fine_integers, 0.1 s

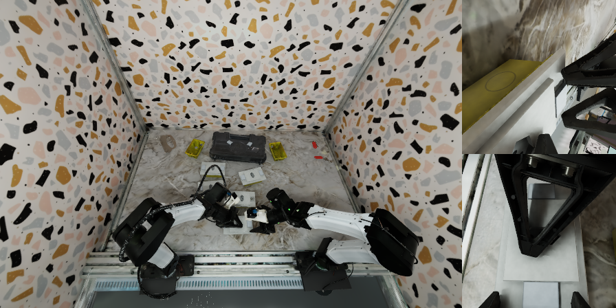R 140 -32 62, -1 71 -70, 100 0 -2, 55. L 137 18 62, -25 -76 -60, -9 -60 79, 0. Camera -114 93 882, 61 -5 -79, -4 -100 3
13981,-3222,6239,-17614,-17400,-7159,5541,13725,1768,6241,22134,-2404,-2378,0

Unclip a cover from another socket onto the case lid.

14333,-2968,5323,-17550,-17359,-7318,5570,14048,1707,5356,22157,-2454,-2150,0
